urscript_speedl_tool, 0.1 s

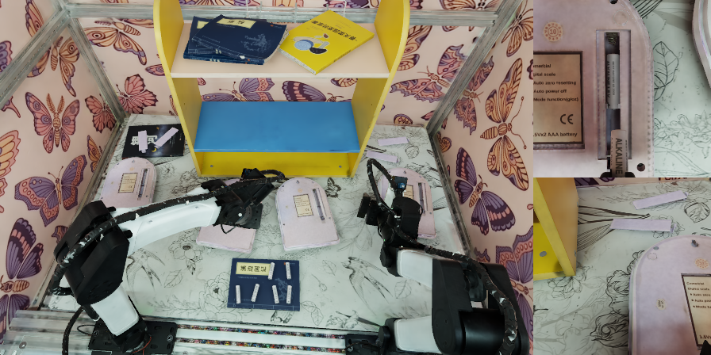R 320 762 453, 13 43 89, 99 3 -16, 94. L -61 764 402, 7 91 40, 98 0 -18, 9. Camera 848, 0 82 57, 100 1 0

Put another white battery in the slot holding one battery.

speedl(in_tool([0.000, 0.000, 0.000, 0.00, 0.00, 0.00]), a=5) # right
rq_move(0) # right
speedl(in_tool([-0.027, -0.005, 0.043, 0.00, 0.00, 0.00]), a=5) # left
rq_move(255) # left
